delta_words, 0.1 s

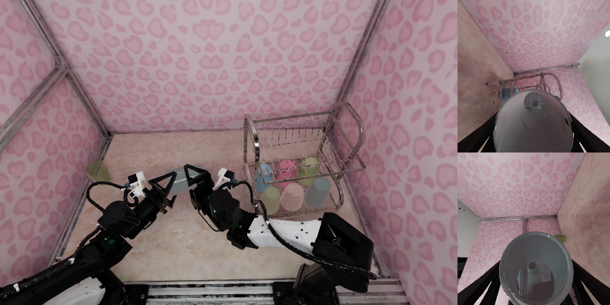R -134 607 411, -61 1 79, -2 100 -3, 93. L -180 606 397, 60 -7 80, 7 -99 -14, 79. Camera 875, -2 76 64, 100 2 0

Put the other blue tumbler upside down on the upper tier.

R right 0 tipaway 0 close 39 L tipaway 0 close 40
